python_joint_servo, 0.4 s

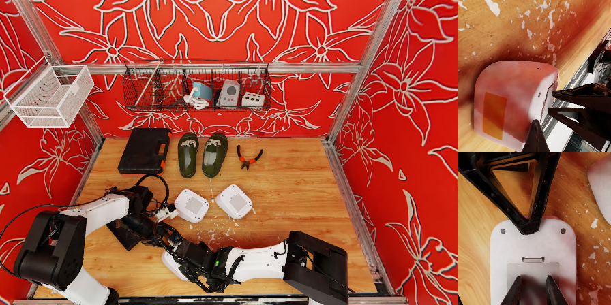R joints 74 101 52 -2 12 16, 158 91 54, 39 52 -76, 80 -60 0, 24. L joints -11 94 50 -57 44 15, 192 146 67, -27 -66 -70, -25 -65 71, 0. Camera -110 -45 873, 67 0 -75, 0 -100 0
right.servo_j([1.292, 1.764, 0.907, -0.040, 0.212, 0.277])
right.gripper.move(0.024)
left.servo_j([-0.192, 1.642, 0.865, -0.997, 0.768, 0.264])
left.gripper.move(0.000)

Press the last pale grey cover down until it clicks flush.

right.servo_j([1.286, 1.821, 0.906, -0.088, 0.201, 0.277])
left.servo_j([-0.192, 1.652, 0.853, -0.983, 0.725, 0.264])
